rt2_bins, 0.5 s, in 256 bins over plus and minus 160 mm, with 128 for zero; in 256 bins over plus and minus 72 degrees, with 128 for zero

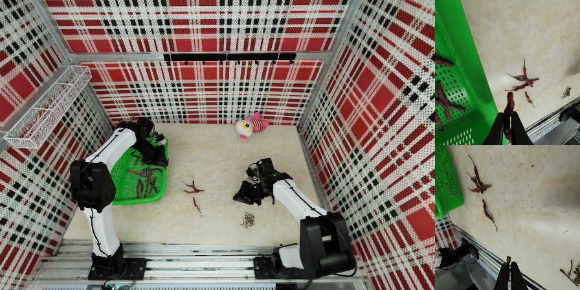R 235 -147 106, 9 68 -73, -11 -72 -69, 2. L 390 168 133, -2 -45 -89, -6 -89 45, 7. Camera -127 -70 878, 64 0 -77, 0 -100 0

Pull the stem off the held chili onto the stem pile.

0 104 91 92 117 125 140 255 135 195 82 147 125 133 245
